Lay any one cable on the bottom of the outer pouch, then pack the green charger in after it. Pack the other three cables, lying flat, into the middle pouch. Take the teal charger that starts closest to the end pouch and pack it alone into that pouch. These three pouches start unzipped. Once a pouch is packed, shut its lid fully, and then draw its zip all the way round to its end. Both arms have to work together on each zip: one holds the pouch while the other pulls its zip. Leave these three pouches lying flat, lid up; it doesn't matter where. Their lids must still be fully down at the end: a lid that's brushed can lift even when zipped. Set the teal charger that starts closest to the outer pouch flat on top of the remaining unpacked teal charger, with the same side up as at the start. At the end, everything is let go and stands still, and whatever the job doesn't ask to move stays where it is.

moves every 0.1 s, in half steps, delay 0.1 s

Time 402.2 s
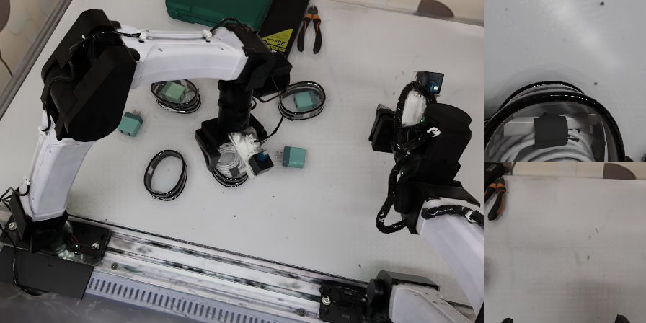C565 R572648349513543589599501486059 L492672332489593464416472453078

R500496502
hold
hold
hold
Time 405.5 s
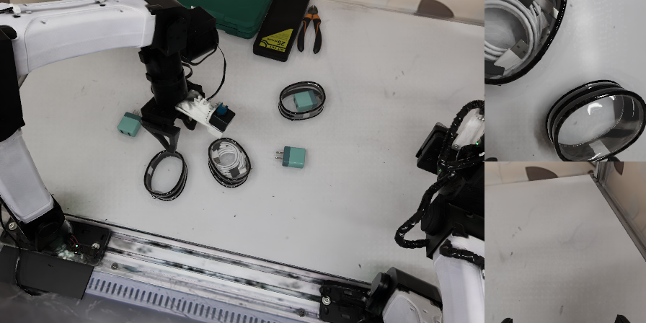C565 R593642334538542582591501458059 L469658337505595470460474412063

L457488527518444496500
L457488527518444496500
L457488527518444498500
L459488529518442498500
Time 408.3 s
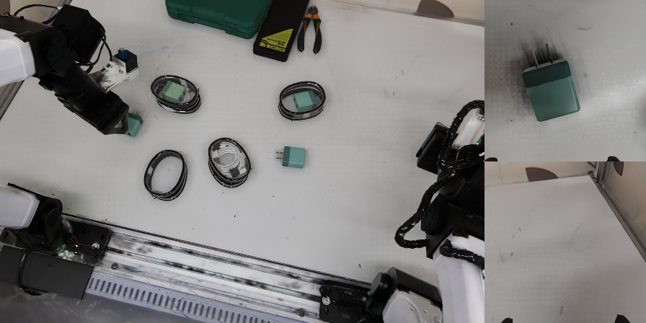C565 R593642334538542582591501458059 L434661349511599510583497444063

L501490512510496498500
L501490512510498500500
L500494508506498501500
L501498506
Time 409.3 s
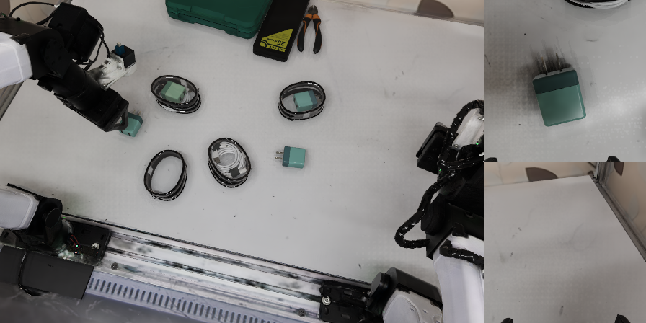C565 R593642334538542582591501458059 L434660351511598516584499446063

L519542521500468500500
L517550523498464500500
L511544524500468500500
L508536521502474500500
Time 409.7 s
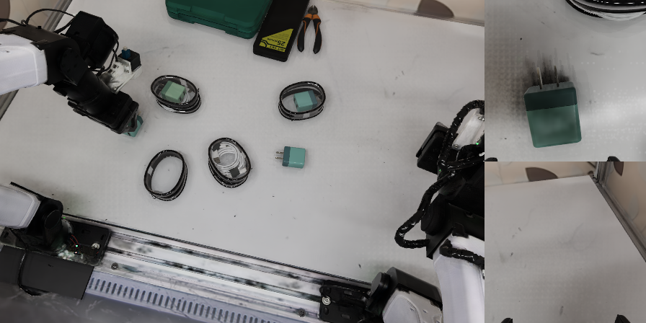C565 R593642334538542582591501458059 L437666352508598515591499458063

L506530517504482499500
L502530512502488500500
L502528510500492500500
L500522508
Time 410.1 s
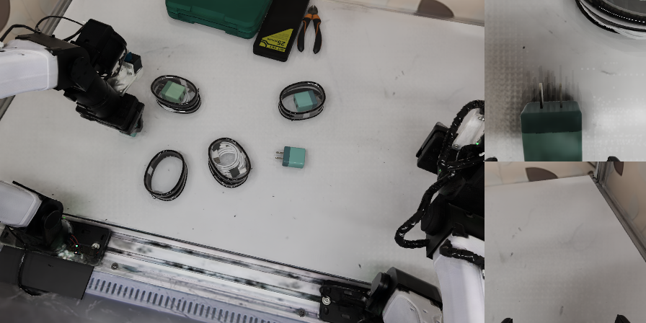C565 R593642334538542582591501458059 L438670354508598517593499464063

L500520508
L499522504
L499524504
L498522502
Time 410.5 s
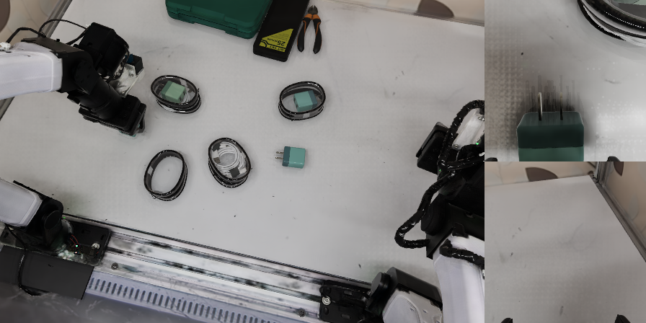C565 R593642334538542582591501458059 L438673354508598518594499465063

L498514502
L498510502
L498508502
L496508501
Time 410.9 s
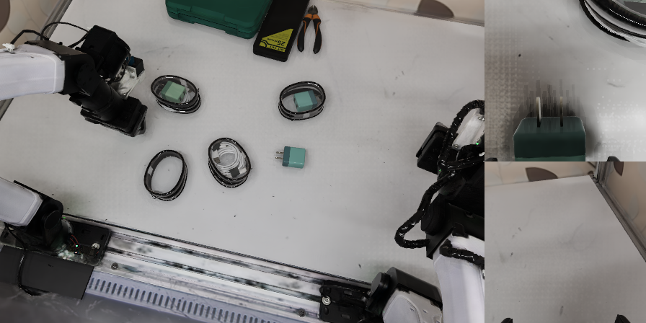C565 R593642334538542582591501458059 L438673355508598518594499465063

L496508501
L498508498
L498504500
hold
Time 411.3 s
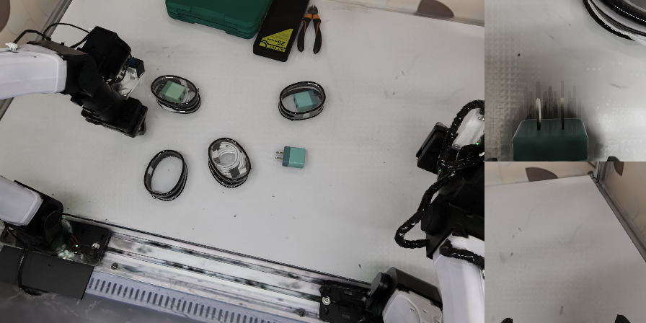C565 R593642334538542582591501458059 L438674354507598517594499466063

hold
hold
L500500500500498500468
L500500500500498500468
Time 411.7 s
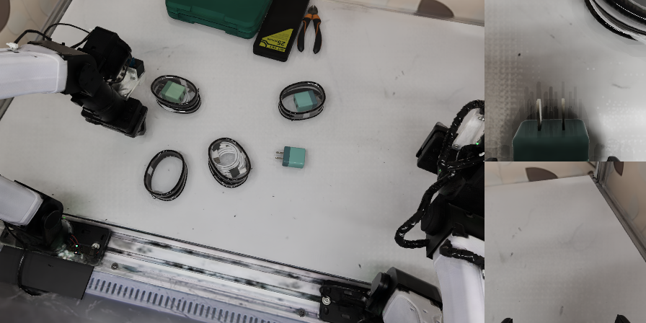C565 R593642334538542582591501458059 L438674354507598517594499466055

L500500500500500500483
L500500500500500500493
L500500500500500500493
L500500500500500500493
L506474499
L510450498
L545422489
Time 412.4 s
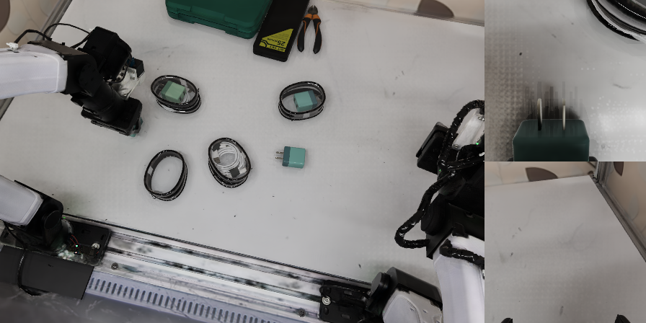C565 R593642334538542582591501458059 L438674354506599516594499466038

L576402482
L590414471
L578436463500492500490
L564454462496488503490
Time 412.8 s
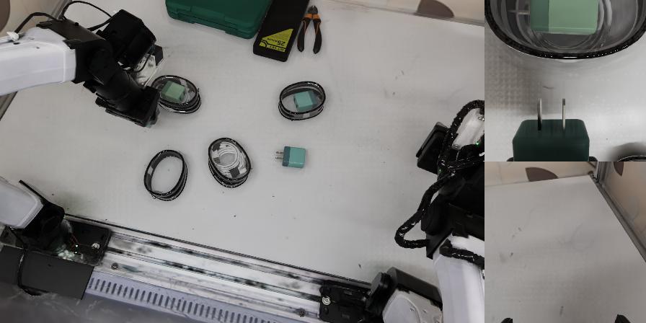C565 R593642334538542582591501458059 L453661352509598519592499462038

L537470474496488503490
L545478478496488503490
L554484476498490502490
L572482475499492504490
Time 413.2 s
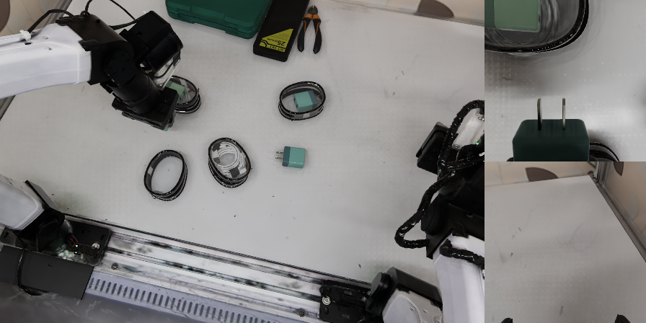C565 R593642334538542582591501458059 L462658347507598517594499465038

L557482482
L554484485500492502490
L557488482500492502490
L571490479502494502490
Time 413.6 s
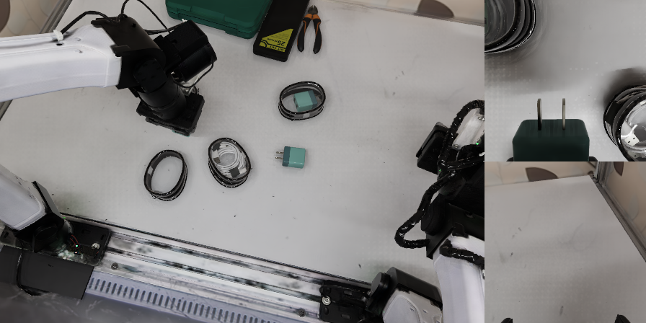C565 R593642334538542582591501458059 L473657344506598517594500465038

L557492482
L556490484502494500490
L560488485502492502490
L576488482502492502490
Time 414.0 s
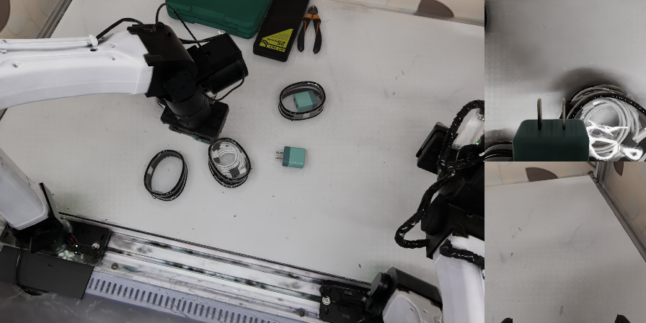C565 R593642334538542582591501458059 L484657341507598517594500466038

L557492482
L554492483500494502490
L553494481501494504490
L571492479501494504490
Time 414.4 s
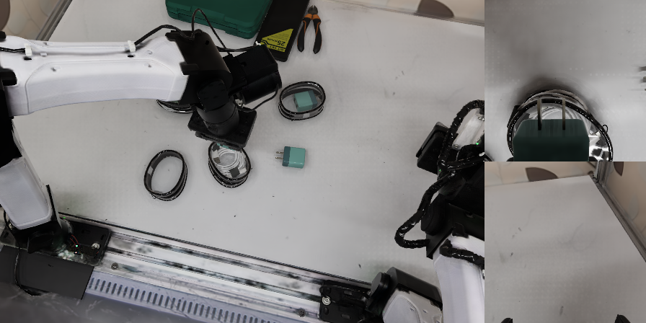C565 R593642334538542582591501458059 L495657338507598517594499467038

L553494481
L551498479
L551500479501494506490
L563502479501494504490
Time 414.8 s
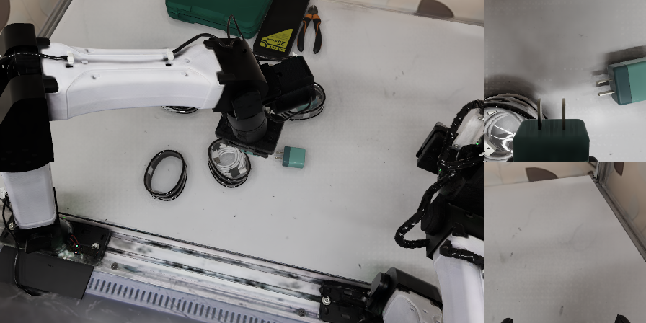C565 R593642334538542582591501458059 L506657334508598517594498467038

L549504480
L537504480501498506490
L528500486501496506490
L530500490501496506490
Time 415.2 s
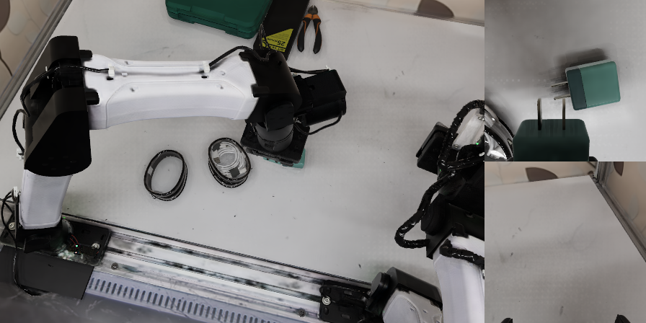C565 R593642334538542582591501458059 L517658331508598518595498468038

L525500491501496506490
L516500488501498506490
L508500490501498506490
L507500492501498506490
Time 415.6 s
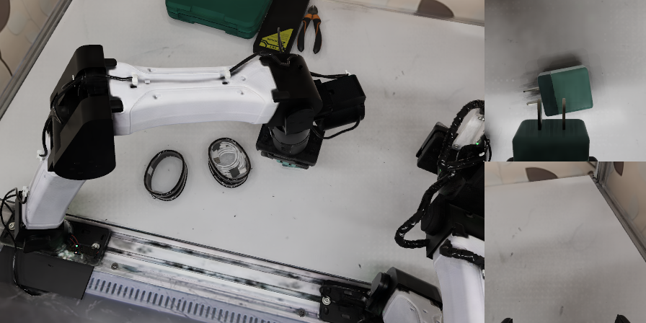C565 R593642334538542582591501458059 L522659330508598518595498469038

L509500494501498506490
L509500494503500505490
L509502492503500505490
L501500496501500506490
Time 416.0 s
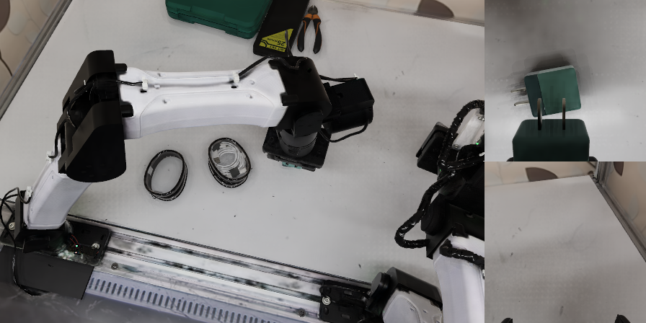C565 R593642334538542582591501458059 L524659329508598518595498469038

L500498498501500506490
L494498499501500506490
L492498500501500506490
L492498500
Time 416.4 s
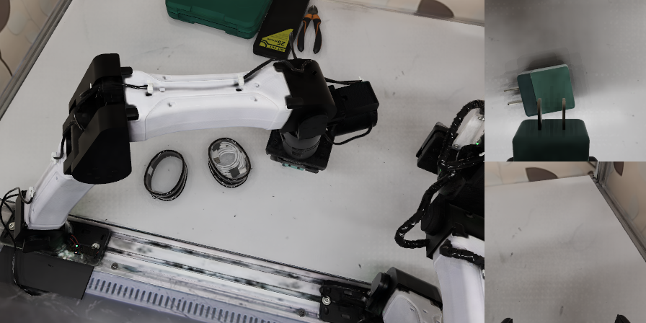C565 R593642334538542582591501458059 L525659328508598518595498469038

L492498500
L494498499
L496500501
hold
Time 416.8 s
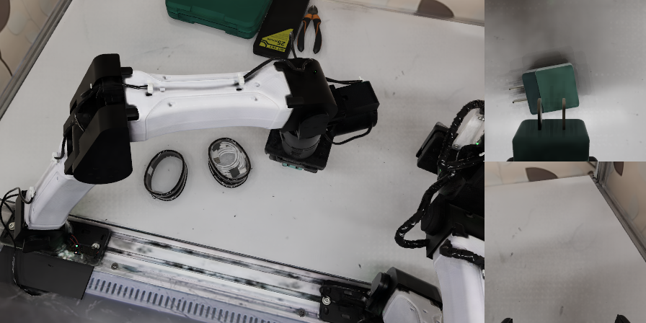C565 R593642334538542582591501458059 L524659328506598518595500469038

hold
hold
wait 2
L505500515502488500490
L507504531502476500490
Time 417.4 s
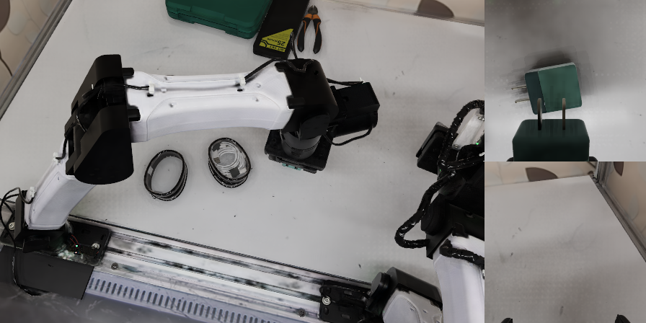C565 R593642334538542582591501458059 L524659329505598518595501470038

L506516540500472500490
L498528537500474502490
L491532535498476502490
L493522524500482502490
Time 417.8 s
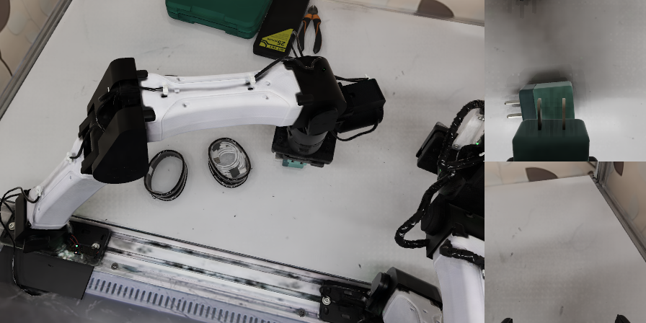C565 R593642334538542582591501458059 L526663333503598519598501481038

L497518517500488500490
L501516512500492498490
L501516512
L501518512
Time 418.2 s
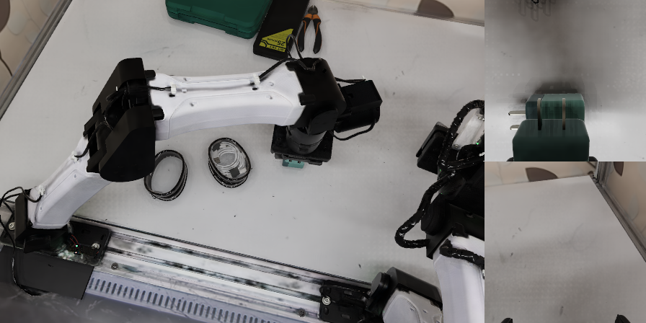C565 R593642334538542583591501458059 L526664334502598519599502485038

L498524511
L496528511
L496526509
L494522509
